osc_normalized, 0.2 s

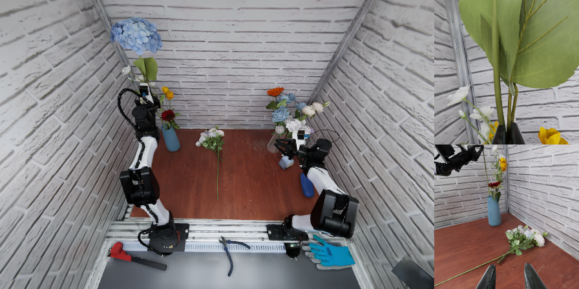R 353 -243 310, 46 89 0, 89 -46 -2, 22. L 524 400 500, 89 14 43, 23 -96 -16, 4. Camera -131 64 894, 63 0 -78, 1 -100 1

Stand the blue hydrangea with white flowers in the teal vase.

[0.000, 0.000, 0.000, 0.000, 0.000, 0.000, 0.52, 0.052, -0.009, -0.169, 0.005, 0.057, 0.000, 1.00]
